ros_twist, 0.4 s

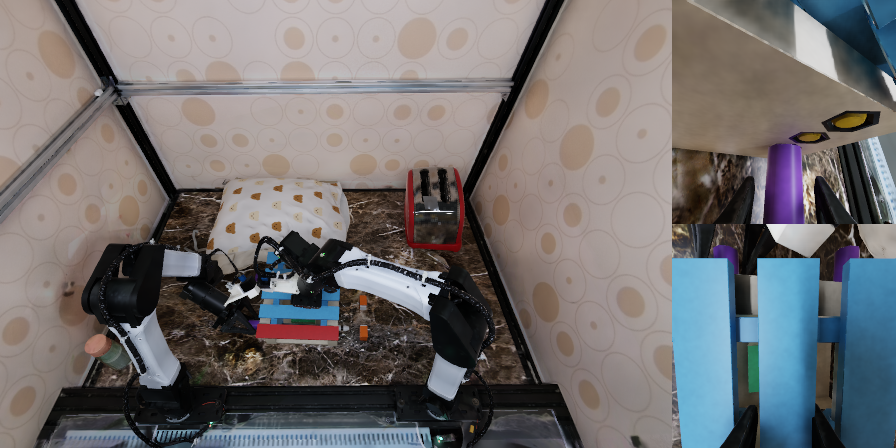R 222 28 148, 20 32 -93, 98 -3 20, 38. L 183 159 55, -33 -80 -50, -86 4 51, 42. Camera -151 -56 866, 64 -1 -76, -1 -100 0

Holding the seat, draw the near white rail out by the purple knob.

right_twist: {linear: {x: 0.005, y: 0.000, z: -0.002}, angular: {x: 0.00, y: 0.00, z: -0.01}}
right_gripper: {position: 0.026}
left_twist: {linear: {x: 0.000, y: 0.000, z: 0.000}, angular: {x: 0.00, y: 0.00, z: 0.00}}
left_gripper: {position: 0.029}
